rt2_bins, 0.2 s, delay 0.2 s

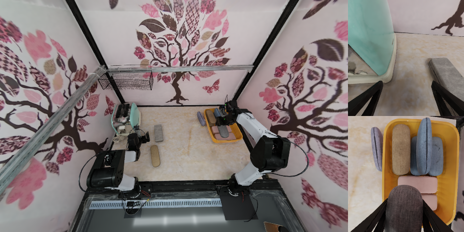R 410 -315 148, 41 0 -91, 6 -100 3, 60. L 375 316 71, 90 1 -43, 3 -100 4, 94. Camera -57 60 801, 64 -1 -77, -2 -100 -1

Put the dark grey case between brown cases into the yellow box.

0 128 128 128 127 128 128 203 128 128 128 128 128 128 1
